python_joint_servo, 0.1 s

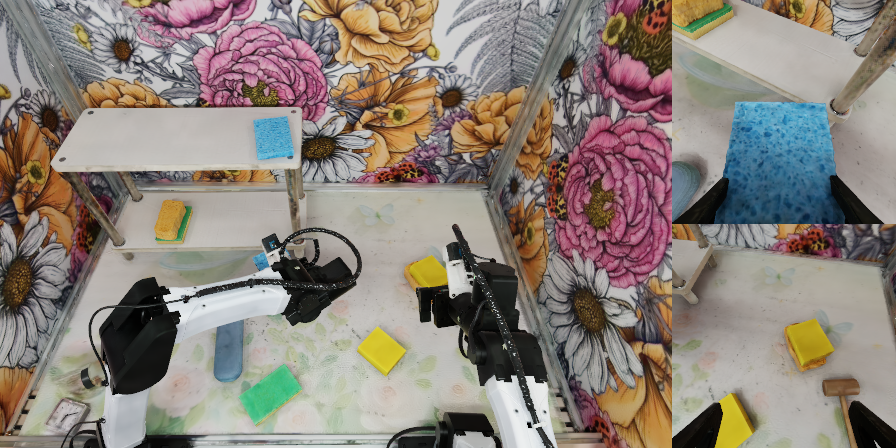R joints -3 41 43 -41 -9 -7, 253 -289 216, 78 12 -62, 16 -99 0, 93. L joints -57 114 89 -55 -55 -84, 336 40 143, 74 37 -56, 49 -87 8, 67. Camera -139 -68 880, 64 -2 -77, -1 -100 1
right.servo_j([-0.044, 0.722, 0.759, -0.715, -0.159, -0.129])
right.gripper.move(0.093)
left.servo_j([-0.990, 1.997, 1.552, -0.953, -0.967, -1.464])
left.gripper.move(0.067)

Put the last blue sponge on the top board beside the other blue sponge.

right.servo_j([-0.011, 0.719, 0.722, -0.676, -0.278, -0.236])
right.gripper.move(0.094)
left.servo_j([-0.955, 1.808, 1.441, -0.842, -0.964, -1.257])
left.gripper.move(0.054)
